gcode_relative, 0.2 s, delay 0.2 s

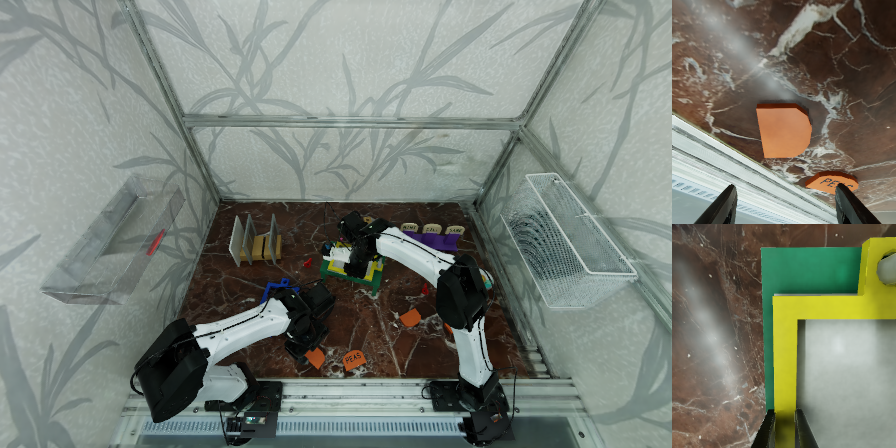R 335 9 100, 8 23 -97, 96 -28 1, 12. L 105 121 65, -15 -19 -97, 78 -63 0, 64. Camera -115 62 886, 64 -1 -77, 0 -100 1

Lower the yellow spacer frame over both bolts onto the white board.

T1 G91 G1 X0.0 Y0.0 Z0.0 A0.0 B0.0 C0.0 S0.0
T2 G91 G1 X-1.1 Y0.3 Z-10.9 A0.2 B0.2 C0.0 S63.7
